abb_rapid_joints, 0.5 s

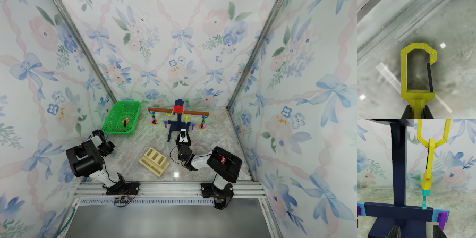R joints 56 93 29 69 60 -7, 321 -93 204, 100 -6 2, -7 -100 6, 33. L joints 33 95 51 -36 -4 -18, 248 480 23, 10 15 -98, 79 -62 -1, 12. Camera -121 -56 898, 63 0 -78, 0 -100 0
T_ROB_R: MoveAbsJ [56.1,93.2,29.1,68.7,59.6,-7.5], vmax, fine, tool0;
T_ROB_R: g_MoveTo 33.2;
T_ROB_L: MoveAbsJ [33.2,95.2,51.3,-36.4,-4.1,-18.3], vmax, fine, tool0;
T_ROB_L: g_MoveTo 12.0;

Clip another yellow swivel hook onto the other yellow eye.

T_ROB_R: MoveAbsJ [64.1,86.7,35.3,39.3,39.2,-29.0], vmax, fine, tool0;
T_ROB_R: g_MoveTo 28.5;
T_ROB_L: MoveAbsJ [16.7,73.0,44.7,-40.9,2.7,-38.3], vmax, fine, tool0;
T_ROB_L: g_MoveTo 0.0;
